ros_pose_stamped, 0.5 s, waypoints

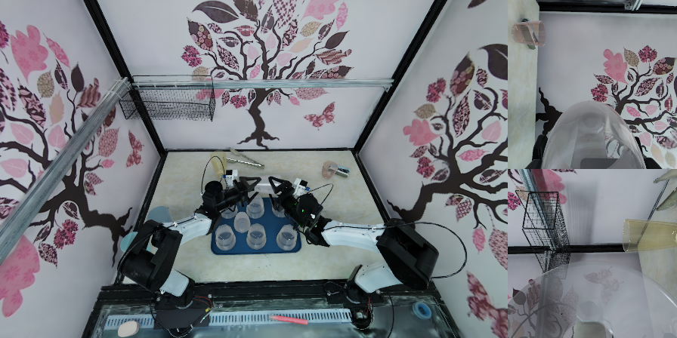R 331 -17 230, 82 58 -1, -1 0 -100, 73. L 332 37 232, 47 -88 -1, 1 0 100, 57. Camera -132 69 878, 64 -2 -76, -3 -100 1
right_pose: {position: {x: 0.3312, y: -0.0166, z: 0.2301}, orientation: {x: -0.630, y: 0.328, z: -0.323, w: 0.626}}
right_gripper: {position: 0.0732}
left_pose: {position: {x: 0.3321, y: 0.0370, z: 0.2321}, orientation: {x: 0.689, y: 0.177, z: 0.167, w: 0.683}}
left_gripper: {position: 0.0569}

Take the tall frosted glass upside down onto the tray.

right_pose: {position: {x: 0.3311, y: -0.0167, z: 0.2297}, orientation: {x: -0.630, y: 0.328, z: -0.323, w: 0.626}}
right_gripper: {position: 0.0901}
left_gripper: {position: 0.0166}
